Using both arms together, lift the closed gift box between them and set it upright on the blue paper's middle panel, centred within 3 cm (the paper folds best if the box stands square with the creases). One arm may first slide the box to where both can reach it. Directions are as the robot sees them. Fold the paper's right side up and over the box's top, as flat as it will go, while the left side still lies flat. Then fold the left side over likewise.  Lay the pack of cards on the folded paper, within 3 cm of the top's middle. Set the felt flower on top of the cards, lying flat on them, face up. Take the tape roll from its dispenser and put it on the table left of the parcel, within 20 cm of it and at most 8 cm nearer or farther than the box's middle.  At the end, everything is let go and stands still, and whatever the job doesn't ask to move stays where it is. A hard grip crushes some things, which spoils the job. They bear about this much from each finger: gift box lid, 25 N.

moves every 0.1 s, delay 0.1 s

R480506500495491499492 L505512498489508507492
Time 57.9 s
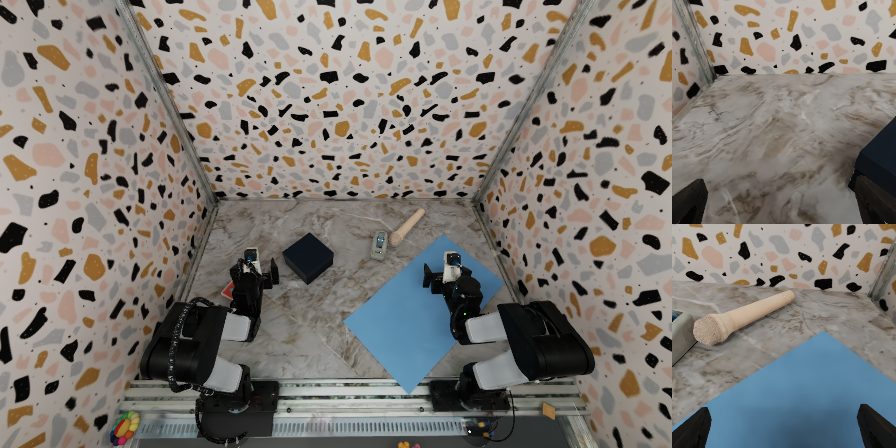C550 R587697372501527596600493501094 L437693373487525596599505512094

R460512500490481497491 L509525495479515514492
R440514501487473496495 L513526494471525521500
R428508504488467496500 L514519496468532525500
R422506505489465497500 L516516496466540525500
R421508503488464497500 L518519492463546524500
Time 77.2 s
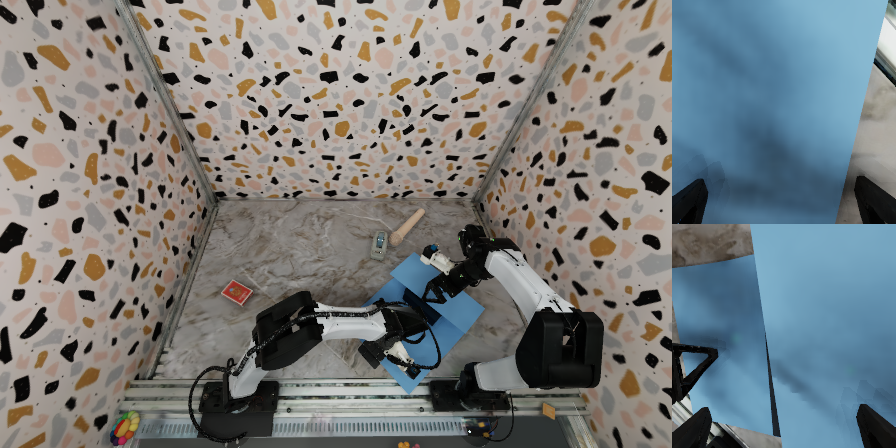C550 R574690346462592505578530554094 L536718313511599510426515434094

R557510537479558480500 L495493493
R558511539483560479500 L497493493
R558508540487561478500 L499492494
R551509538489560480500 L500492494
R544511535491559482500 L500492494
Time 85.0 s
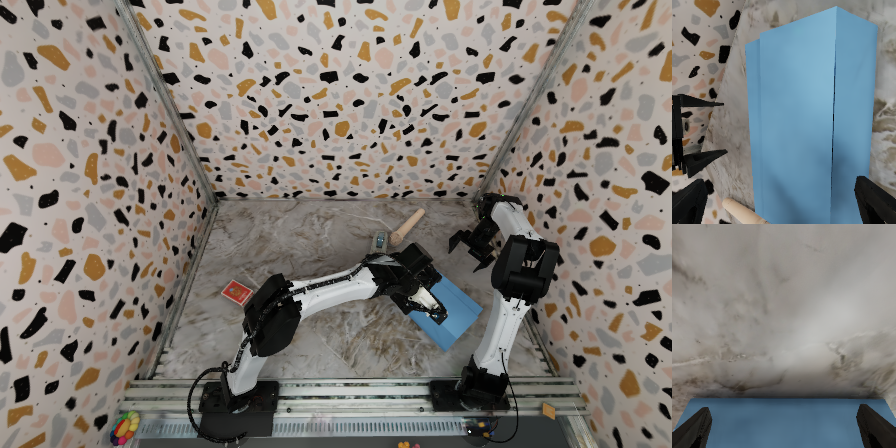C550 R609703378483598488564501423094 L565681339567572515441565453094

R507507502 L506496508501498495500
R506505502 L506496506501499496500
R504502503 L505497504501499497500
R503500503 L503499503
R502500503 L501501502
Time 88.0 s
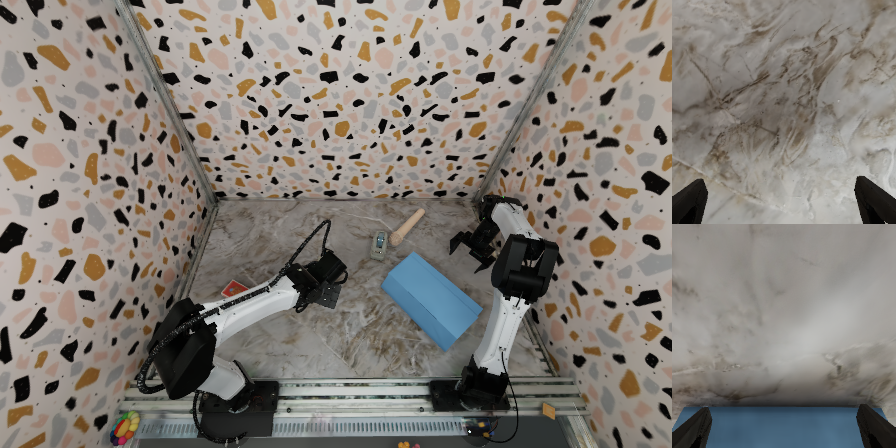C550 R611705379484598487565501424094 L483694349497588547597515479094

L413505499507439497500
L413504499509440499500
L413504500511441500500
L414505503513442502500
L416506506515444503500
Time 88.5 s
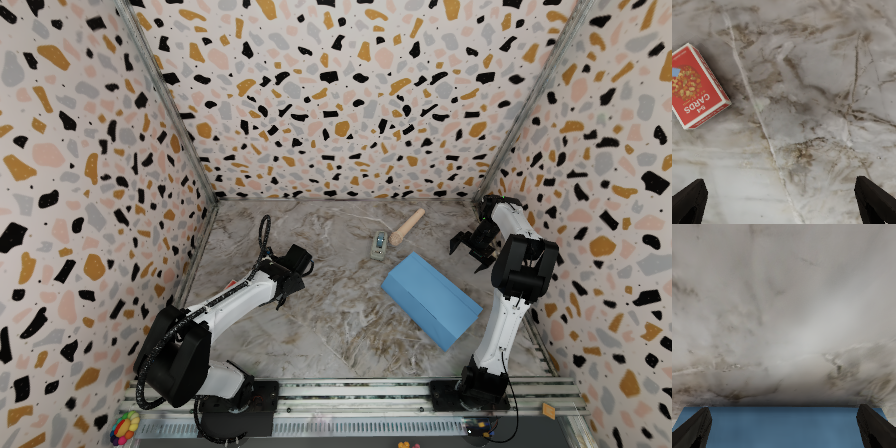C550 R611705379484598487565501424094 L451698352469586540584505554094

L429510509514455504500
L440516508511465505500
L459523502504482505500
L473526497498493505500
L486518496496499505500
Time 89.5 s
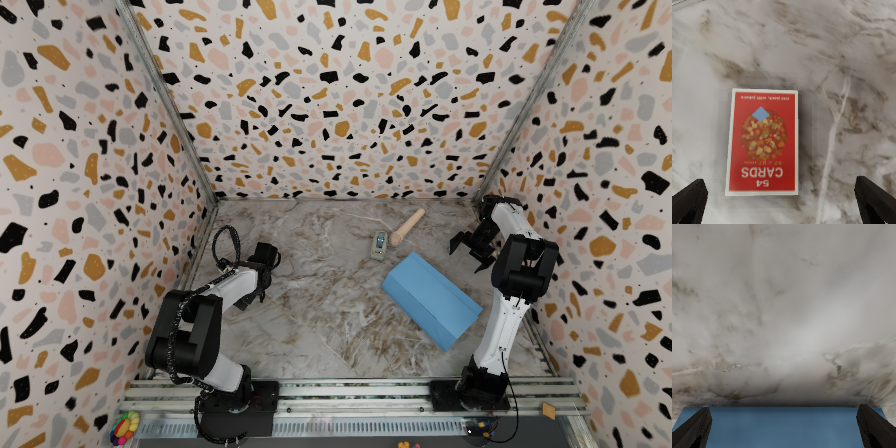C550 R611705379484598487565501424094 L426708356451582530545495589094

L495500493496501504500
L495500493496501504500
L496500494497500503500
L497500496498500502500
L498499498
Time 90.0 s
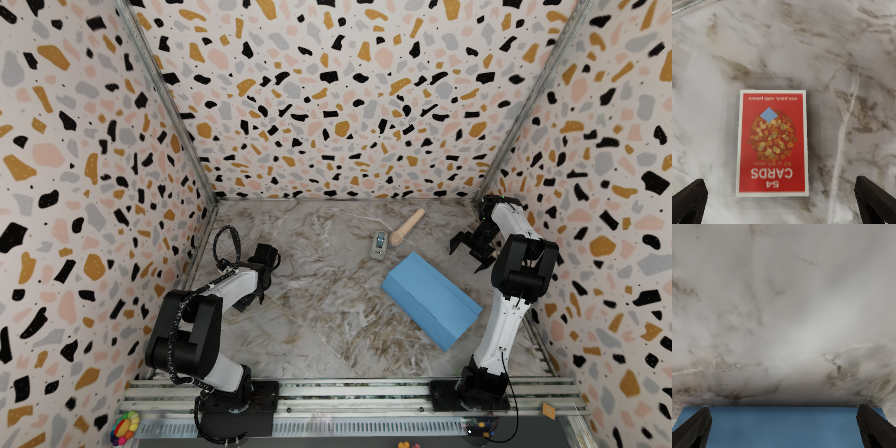C550 R611705379484598487565501424094 L425709354449582528546499589094

hold
hold
hold
hold
L494510507502502499500
L488520513503505498500
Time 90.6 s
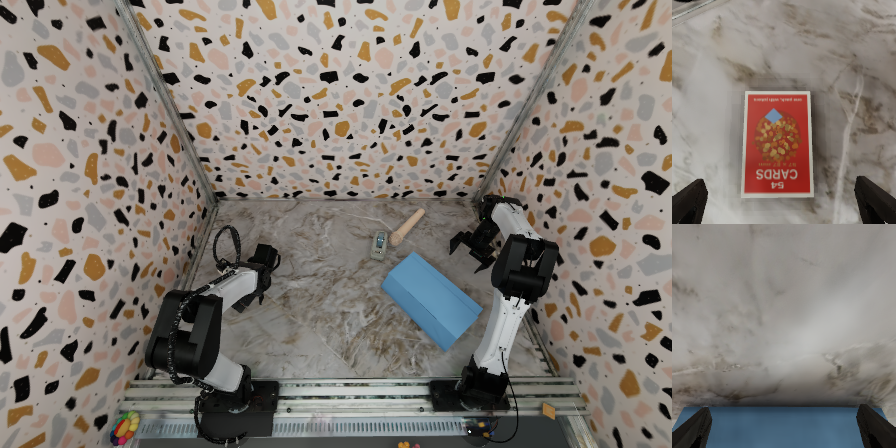C550 R611705379484598487565501424094 L425709354448581527547500589094

L485526513503504498500
L489526515503503498500
L495518516503503498500
L497512514503502498500
L500507511503501498500
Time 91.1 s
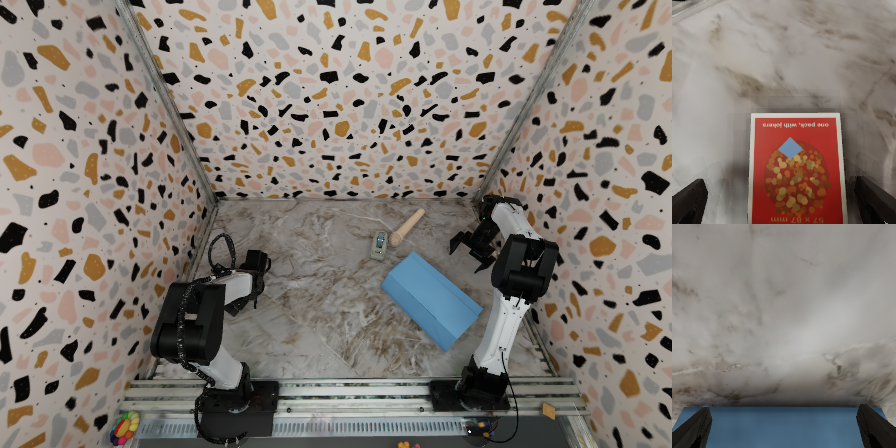C550 R611706379484598487565501424094 L417717354447581525547503588094

L502505508503501497500
L504504507502501497500
L504503506502501497500
L505503506502501497500
L505503506502501497500
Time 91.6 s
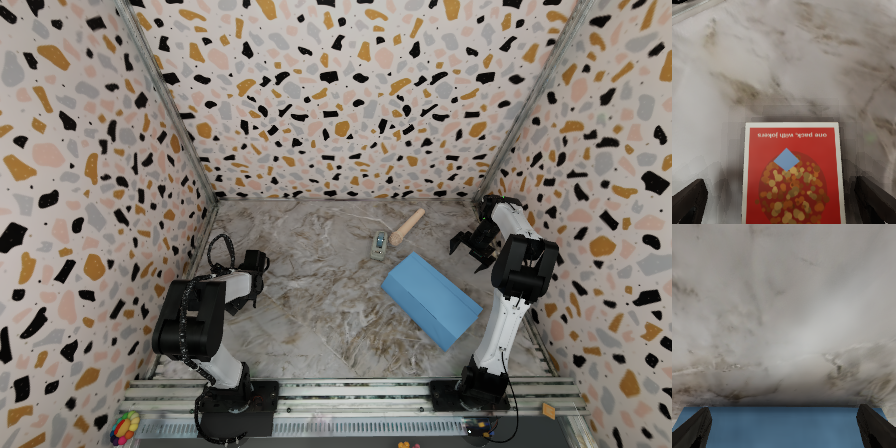C550 R611706379484598487565501424094 L416718355446580526547502589094

L504503505502501497500
L504502504
L503501502
hold
hold
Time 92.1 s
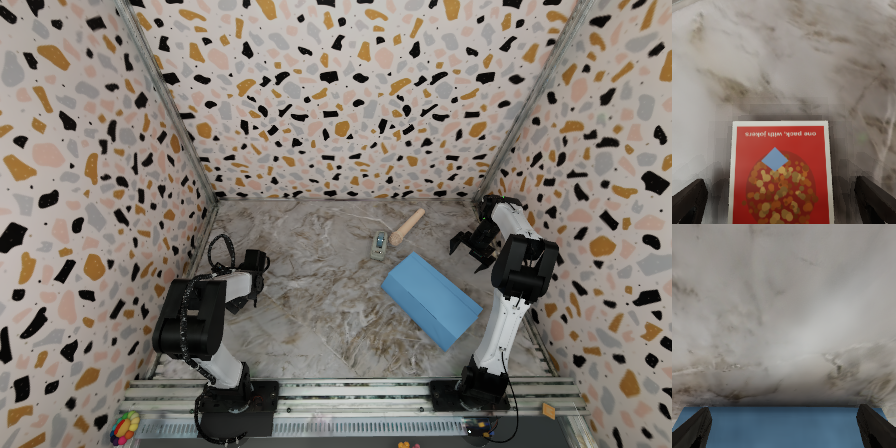C550 R611705379484598487565501424094 L417718357448581528547499588094

hold
hold
L500500499499500500460
L500500499499500500460
L500500500499500500477
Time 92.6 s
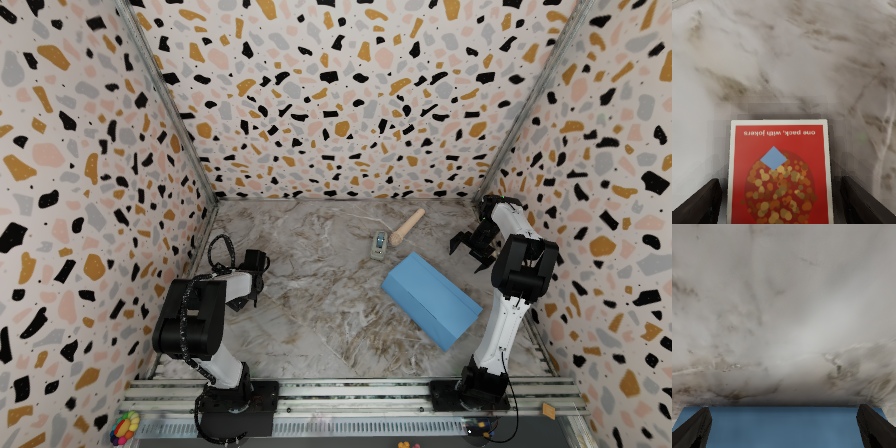C550 R611705378484598487565501424094 L418718357449581528547499588067

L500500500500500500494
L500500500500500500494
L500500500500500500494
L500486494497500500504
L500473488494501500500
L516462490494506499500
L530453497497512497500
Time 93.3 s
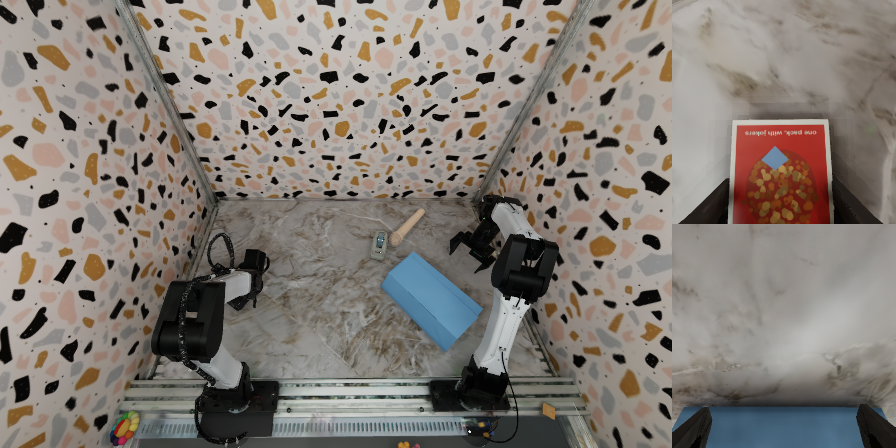C550 R611705378484598487565501424094 L418717354449583524548504588058

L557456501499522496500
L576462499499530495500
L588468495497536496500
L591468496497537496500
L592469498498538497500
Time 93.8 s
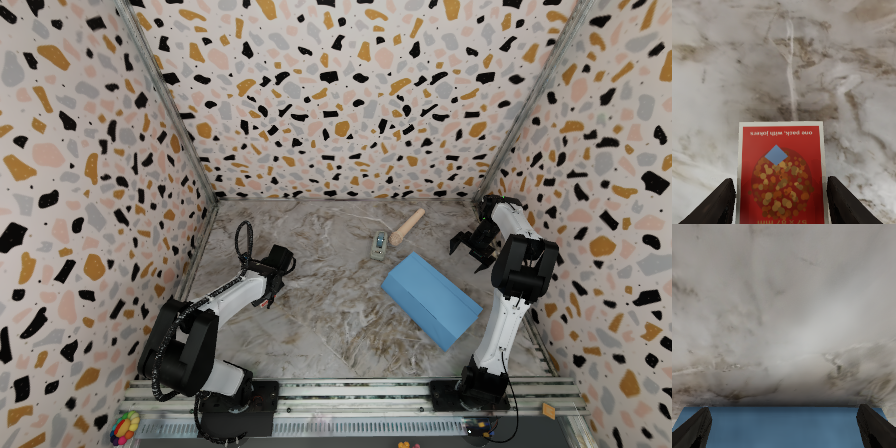C550 R611705378484598487565501424094 L444704353464586537576503565055

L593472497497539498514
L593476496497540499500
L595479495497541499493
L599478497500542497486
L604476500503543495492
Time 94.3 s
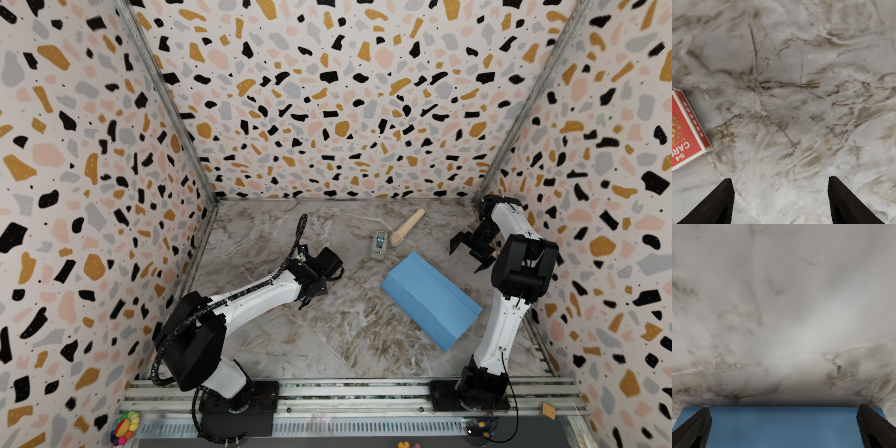C550 R611705378484598487565501424094 L482695352490588547599502517056

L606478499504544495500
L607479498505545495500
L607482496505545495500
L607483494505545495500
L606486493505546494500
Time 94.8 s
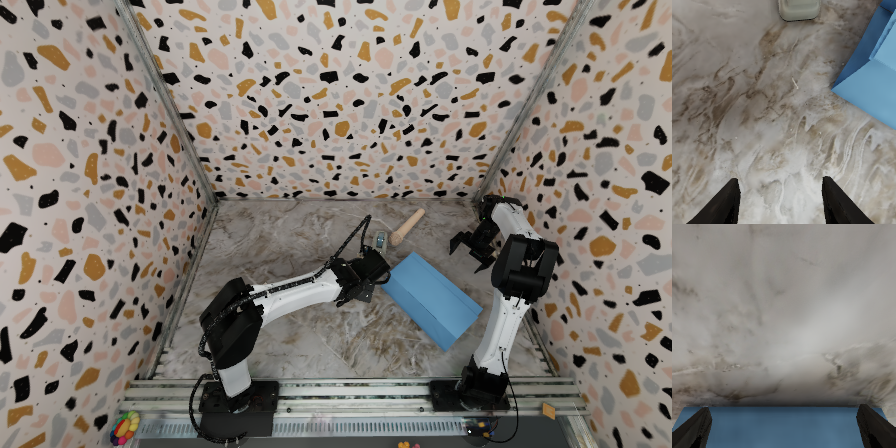C550 R611705378484598487565501424094 L522692349518588544593500462052

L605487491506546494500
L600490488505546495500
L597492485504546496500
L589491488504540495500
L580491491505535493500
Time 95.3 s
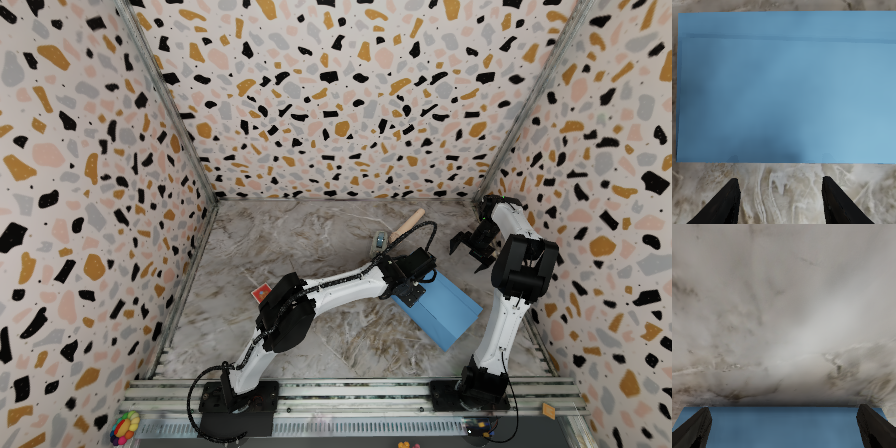C550 R611705378484598487565501424094 L560693347542586530560499420052

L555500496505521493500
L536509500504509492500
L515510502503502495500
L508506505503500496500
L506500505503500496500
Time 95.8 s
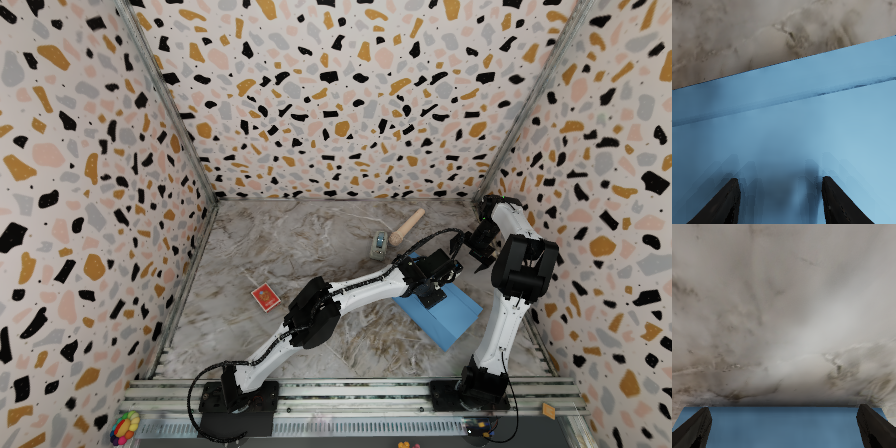C550 R611705378484598487565501424094 L575698347550584523543499410052

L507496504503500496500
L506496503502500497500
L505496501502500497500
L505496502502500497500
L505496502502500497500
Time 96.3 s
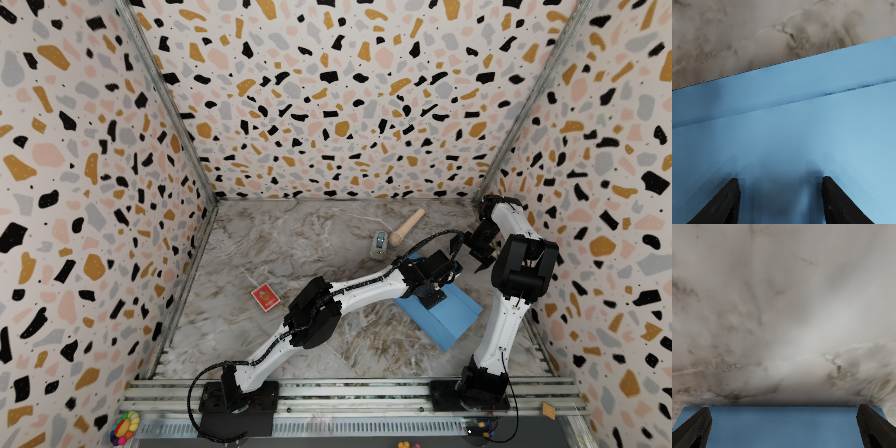C550 R611705378484598487565501424094 L576699347551583524543500410052

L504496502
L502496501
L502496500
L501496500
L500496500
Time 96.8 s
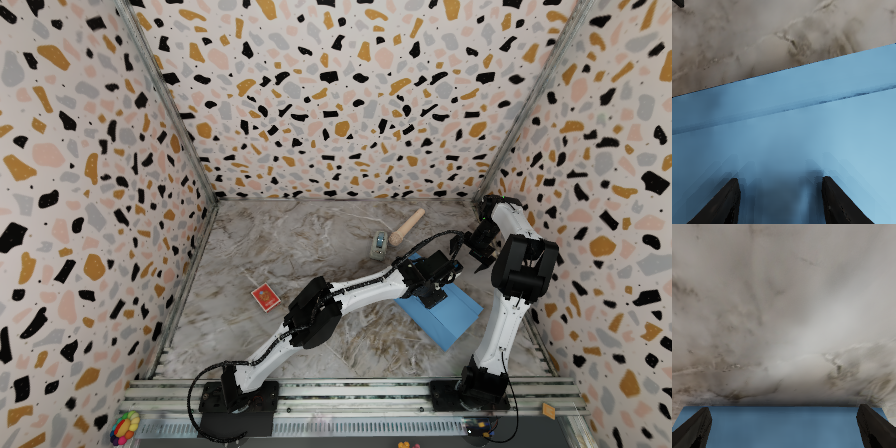C550 R611705378484598487565501424094 L577699348552581525544500410052

L500496500
L500497500
L500497500
L500497500
L500497500
L500497500
L500497500
L496485500499498501540
L493473499498497502540
L475465506497485501524
L461460513498473497500
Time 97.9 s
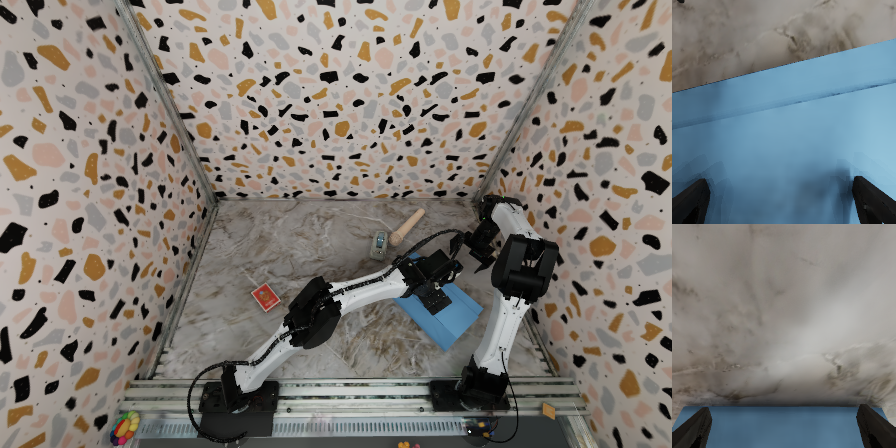C550 R611705378484598487565501424094 L576697348551583525544500410092

L434472512496461497500
L416480512495453496500
L407487512496450496500
L406493512497449496500
L403499507498449499500
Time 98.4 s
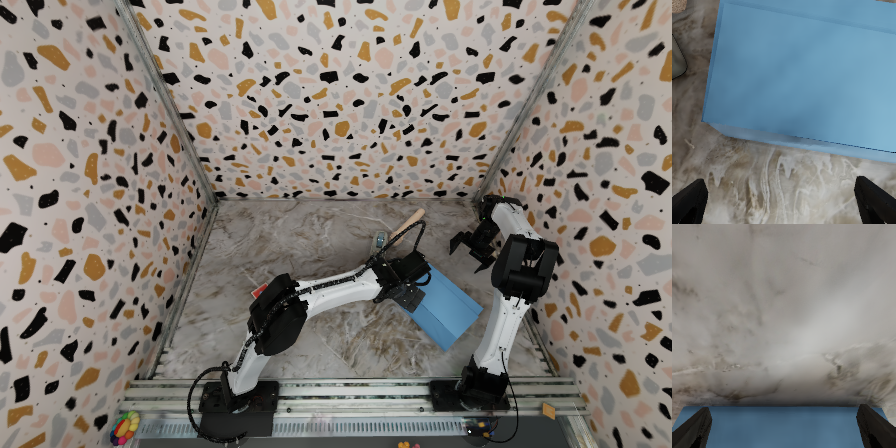C550 R611705378484598487565501424094 L546692347533587538578497438094

L400503502498450501500
L398504501499451502500
L396505500500451502500
L397505500502452503500
L397505499504453504500
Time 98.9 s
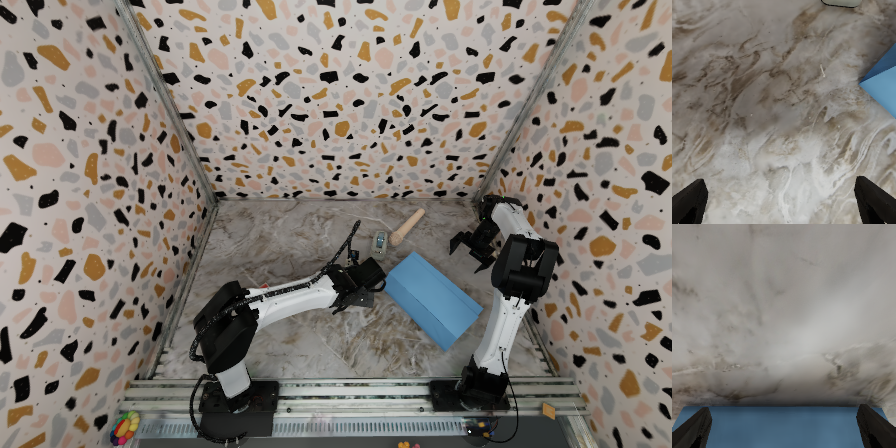C550 R611705378484598487565501424094 L508695346506589546600498491094

L398506498505455505500
L398506497506456505500
L399506498507458506500
L402505498508460506500
L420508504508468504500
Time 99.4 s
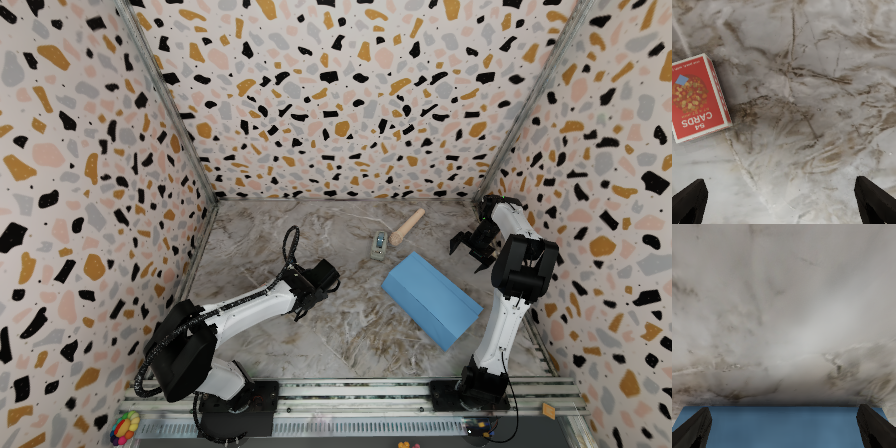C550 R611706378484598487565501424094 L470698346479586546589498545094

L437511510509475503500
L461521509504486503500
L475530506499493504500
L487523503497498504500
L492514502497500504500
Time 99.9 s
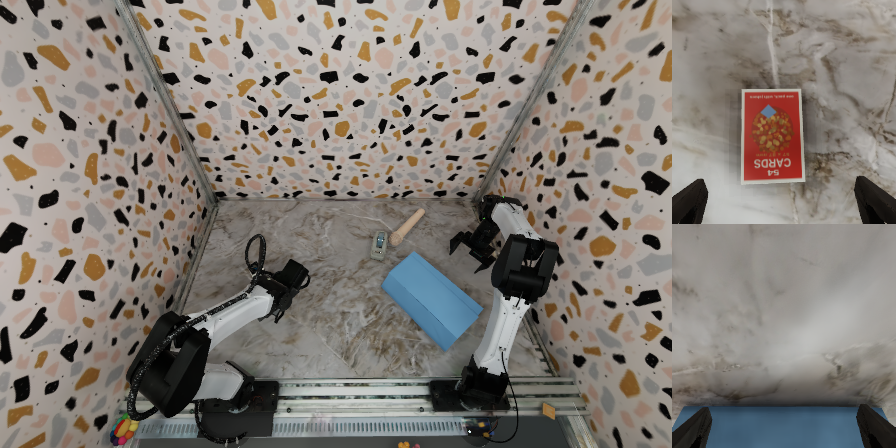C550 R611706378484598487565501424094 L449706347466583543575496566094

L496505502498500503500
L496503500498500503500
L495503498497499503500
L494504497497499503500
L494504497497499503500
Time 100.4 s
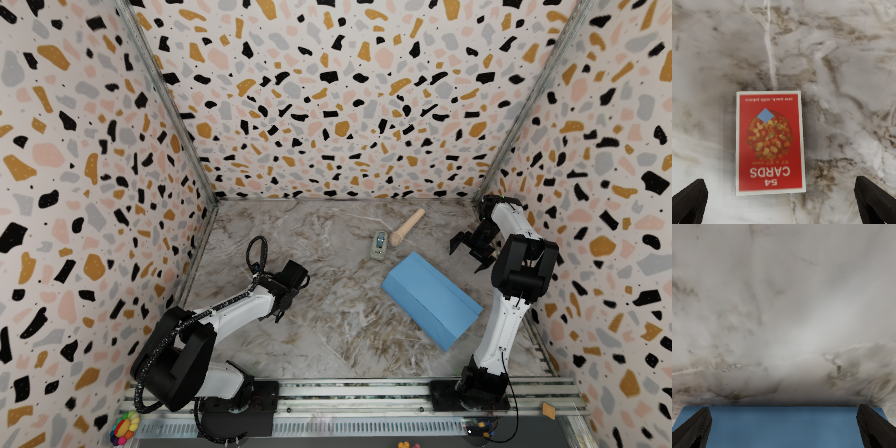C550 R611706378484598487565501424094 L449708348466583544575496566094

L495503497497499503500
L497501497498500503500
L497500498
L498498500
L499498501
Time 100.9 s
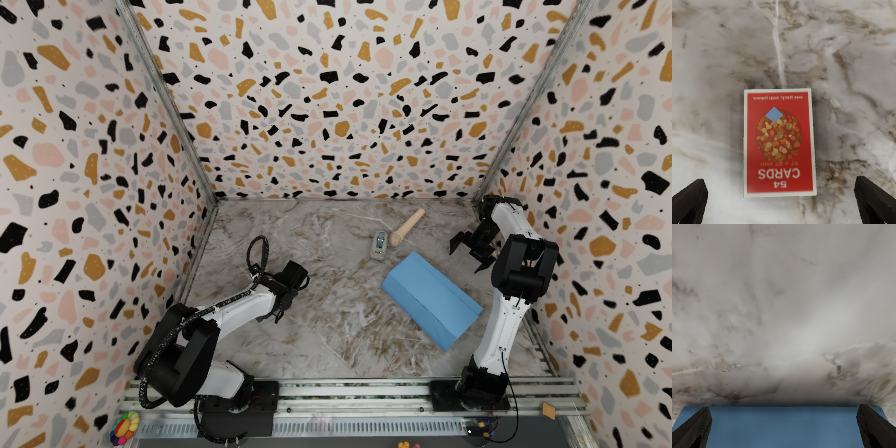C550 R611706378484598487565501424094 L448709347464584541575500566094

L500498501
L501498501
L501498501
L501499501
L502499502
